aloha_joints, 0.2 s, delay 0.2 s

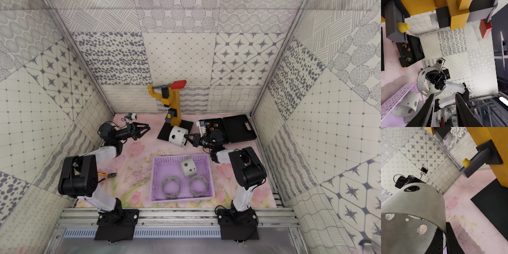R joints 19 104 46 57 -51 42, 381 -41 194, 36 93 -2, 67 -28 -69, 5. L joints 4 95 49 58 75 -90, 381 173 277, 32 -95 7, -20 1 98, 31. Camera -118 -60 895, 63 -1 -78, 0 -100 1
[0.067, 1.651, 0.856, 1.011, 1.316, -1.576, 0.34, 0.328, 1.810, 0.801, 0.989, -0.883, 0.732, 0.05]

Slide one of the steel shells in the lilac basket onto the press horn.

[0.253, 1.616, 0.838, 0.980, 1.315, -1.572, 0.35, 0.441, 1.710, 0.764, 0.822, -0.515, 0.588, 0.00]
